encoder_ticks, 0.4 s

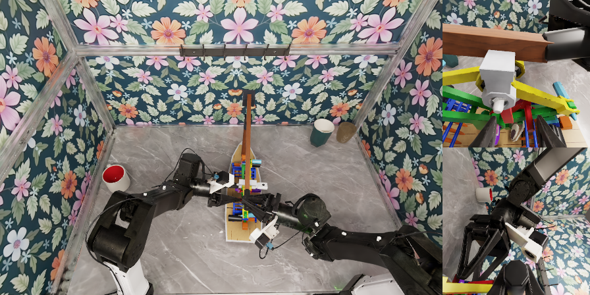R joints 38 81 22 63 -31 -88, 245 -7 212, 36 93 4, -1 -4 100, 18. L joints -21 101 52 14 66 41, 309 17 146, -3 -97 -26, -99 7 -13, 45. Camera -107 72 900, 63 -1 -78, -1 -100 0
2481,2974,2297,2765,1696,1045,18,1808,3200,2642,2204,2793,2513,45

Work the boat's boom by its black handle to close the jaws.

2475,2984,2283,2777,1689,1022,5,1809,3204,2613,2303,2766,2618,46
